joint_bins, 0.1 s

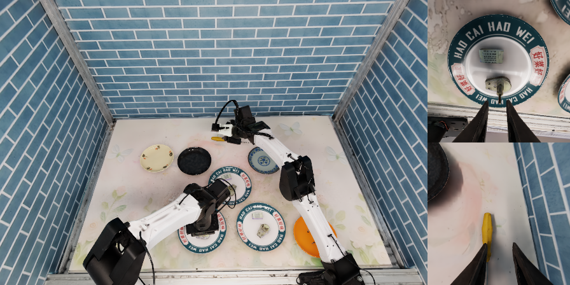R joints 20 160 148 -35 -15 -61, 630 -37 50, 54 46 -70, 84 -21 51, 38. L joints -48 95 65 -61 -1 -50, 189 98 69, -1 3 -100, 3 -100 -3, 28. Camera -78 74 899, 61 -5 -79, -10 -99 -1

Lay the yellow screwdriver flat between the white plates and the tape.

128 129 130 128 128 128 104 128 128 129 128 129 128 77
